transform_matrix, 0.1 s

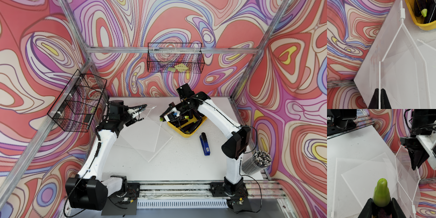R 306 68 285, -16 83 -53, 63 50 59, 27. L 361 244 263, 77 -25 -58, -62 -48 -62, 1. Camera -137 73 892, 64 -1 -77, -1 -100 0
right matrix: -0.755 0.635 -0.164 0.306 0.240 0.500 0.832 0.068 0.610 0.589 -0.529 0.285; gripper: 0.027
left matrix: 0.127 -0.623 0.772 0.361 -0.839 -0.482 -0.251 0.244 0.528 -0.616 -0.584 0.263; gripper: 0.001

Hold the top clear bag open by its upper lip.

right matrix: -0.800 0.472 -0.372 0.276 -0.168 0.418 0.893 0.111 0.577 0.776 -0.255 0.349; gripper: 0.020
left matrix: 0.217 -0.711 0.669 0.344 -0.793 -0.527 -0.304 0.239 0.569 -0.464 -0.679 0.288
